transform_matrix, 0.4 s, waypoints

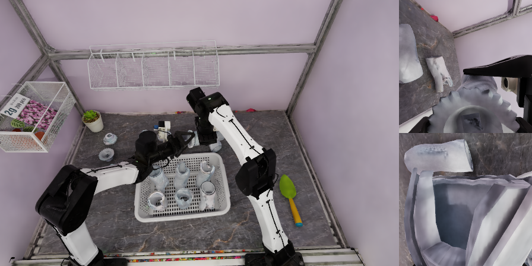R 430 -81 195, 26 3 -97, -95 -17 -26, 60. L 408 -19 207, 54 -83 -15, -19 -30 94, 69. Camera -116 -50 876, 64 -1 -77, -3 -100 -1
right matrix: 0.168 -0.951 0.259 0.430 -0.986 -0.165 0.033 -0.081 0.011 -0.261 -0.965 0.195; gripper: 0.060
left matrix: 0.819 -0.191 0.541 0.408 0.477 -0.298 -0.827 -0.019 0.319 0.935 -0.153 0.207; gripper: 0.069

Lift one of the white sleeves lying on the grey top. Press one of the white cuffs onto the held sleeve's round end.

right matrix: 0.184 -0.949 0.256 0.427 -0.983 -0.173 0.063 -0.073 -0.015 -0.263 -0.965 0.197; gripper: 0.020
left matrix: 0.850 -0.200 0.488 0.402 0.424 -0.291 -0.857 -0.028 0.314 0.935 -0.163 0.206; gripper: 0.027
